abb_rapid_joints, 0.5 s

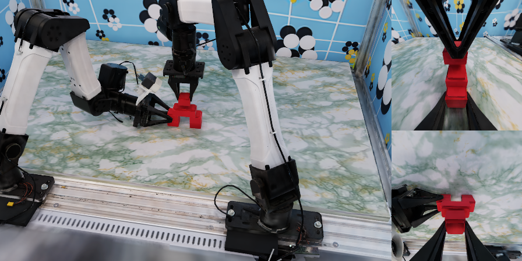R joints 39 119 103 -73 0 35, 313 -52 99, -1 0 -100, 6 -100 0, 30. L joints -26 127 44 58 58 23, 312 -4 27, 6 -97 -24, -100 -6 -1, 31. Camera -537 -229 687, 76 13 -63, 17 -98 0
T_ROB_R: MoveAbsJ [38.7,119.5,102.8,-73.3,-0.4,34.9], vmax, fine, tool0;
T_ROB_R: g_MoveTo 30.4;
T_ROB_L: MoveAbsJ [-25.6,127.3,44.0,57.5,57.6,23.0], vmax, fine, tool0;
T_ROB_L: g_MoveTo 30.7;

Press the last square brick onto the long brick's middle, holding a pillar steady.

T_ROB_R: MoveAbsJ [39.0,119.5,101.2,-72.1,-0.3,36.7], vmax, fine, tool0;
T_ROB_R: g_MoveTo 0.0;
T_ROB_L: g_MoveTo 0.0;
